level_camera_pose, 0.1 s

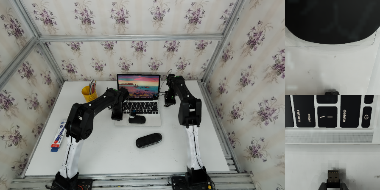R 182 855 624, -12 99 0, 1 1 100, 13. L -148 853 503, -3 100 -3, -1 -3 -100, 0. Camera 876, 1 77 64, 100 -1 0
R546714406488599500501501600013 L463713376497600497499497400000

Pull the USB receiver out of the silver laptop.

R546714406487599499501501600000 L464714376498600499499499400000
